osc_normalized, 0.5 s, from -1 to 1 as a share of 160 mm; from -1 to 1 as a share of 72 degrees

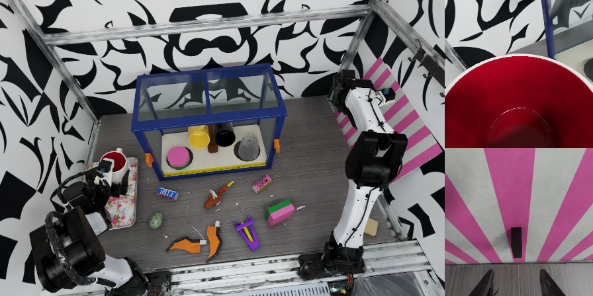R 426 -530 200, 1 -76 -65, -100 0 -1, 46. L 370 392 124, 95 -17 -28, -25 -93 -28, 86. Camera -93 30 889, 56 -4 -83, -10 -99 -3

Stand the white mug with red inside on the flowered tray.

[0.000, 0.000, 0.000, 0.000, 0.000, 0.000, 0.03, 0.221, 0.212, -0.438, -0.170, 0.106, -0.079, 0.06]
